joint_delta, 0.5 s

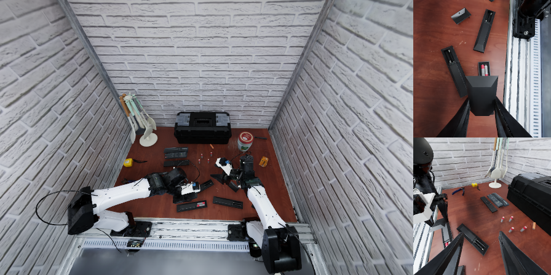R joints 8 61 35 -10 -57 -31, 256 -131 204, 33 89 -33, 94 -35 -1, 60. L joints -55 80 53 -36 16 21, 145 5 119, 2 -52 -85, -99 -13 6, 39. Camera -112 -102 932, 63 2 -77, 3 -100 -1

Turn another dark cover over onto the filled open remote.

R500494500499495503499 L394696652327354407489
